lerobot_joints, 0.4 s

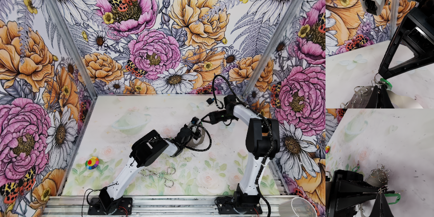R joints -2 118 86 -44 -51 -27, 432 -190 106, 19 76 -61, 60 -59 -54, 1. L joints -51 140 77 58 -10 -2, 421 -162 82, 76 -65 -8, -65 -76 1, 5. Camera -138 58 886, 65 0 -76, 0 -100 0
{"right_j1.pos": -2.3, "right_j2.pos": 117.8, "right_j3.pos": 86.2, "right_j4.pos": -44.2, "right_j5.pos": -50.9, "right_j6.pos": -27.4, "right_grip.pos": 2, "left_j1.pos": -50.5, "left_j2.pos": 140.1, "left_j3.pos": 77.4, "left_j4.pos": 58.3, "left_j5.pos": -10.0, "left_j6.pos": -1.9, "left_grip.pos": 6}

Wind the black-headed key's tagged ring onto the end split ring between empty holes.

{"right_j1.pos": -3.1, "right_j2.pos": 119.4, "right_j3.pos": 87.1, "right_j4.pos": -45.1, "right_j5.pos": -53.6, "right_j6.pos": -26.7, "right_grip.pos": 0, "left_j1.pos": -50.6, "left_j2.pos": 140.1, "left_j3.pos": 77.4, "left_j4.pos": 58.7, "left_j5.pos": -10.4, "left_j6.pos": -1.7, "left_grip.pos": 2}
